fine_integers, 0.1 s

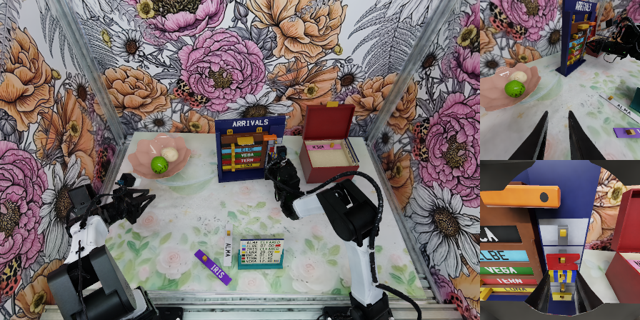R 523 -91 133, 99 12 -6, 12 -99 1, 35. L 316 328 177, 70 -62 -35, -66 -75 0, 26. Camera -140 58 887, 65 -2 -76, -1 -100 2
52339,-9100,13284,-22285,-1400,-21023,3517,31604,32830,17712,21440,-8170,14924,2583

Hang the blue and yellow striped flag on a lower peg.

52427,-9009,13118,-22396,-1522,-20933,3104,31618,32833,17732,21453,-8189,14933,2634
